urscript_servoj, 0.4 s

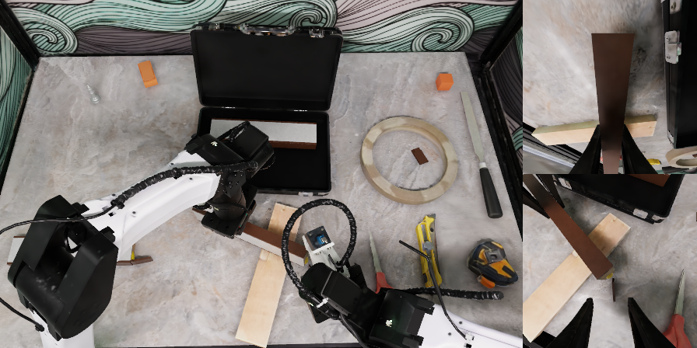R joints 61 68 30 -22 20 32, 178 -97 69, 54 25 -81, 42 -91 0, 44. L joints -39 113 85 -60 6 -103, 278 52 65, -4 -10 -99, 90 -44 1, 22. Camera -1 7 840, 45 0 -89, 0 -100 0
servoj([1.0714, 1.1896, 0.5256, -0.3857, 0.3446, 0.5515]) # right
rq_move(135) # right
servoj([-0.6824, 1.9800, 1.4780, -1.0434, 0.1098, -1.8055]) # left
rq_move(195) # left

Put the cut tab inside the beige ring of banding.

servoj([1.0214, 1.2781, 0.4251, -0.1859, 0.2914, 0.4634]) # right
servoj([-0.6816, 1.9883, 1.4785, -1.0444, 0.1002, -1.8058]) # left
rq_move(255) # left
